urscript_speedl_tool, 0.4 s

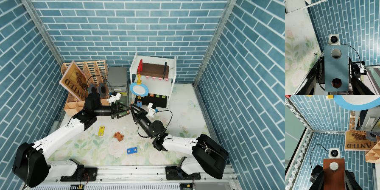R -54 599 406, -63 -26 74, -17 97 19, 34. L -78 604 384, 98 16 9, 17 -97 -19, 59. Camera 894, 0 77 64, 100 -1 0

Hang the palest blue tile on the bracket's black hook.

speedl(in_tool([0.000, 0.000, 0.000, 0.00, 0.00, 0.00]), a=5) # right
rq_move(177) # right
speedl(in_tool([0.000, 0.000, -0.001, 0.02, 0.00, 0.00]), a=5) # left
rq_move(108) # left
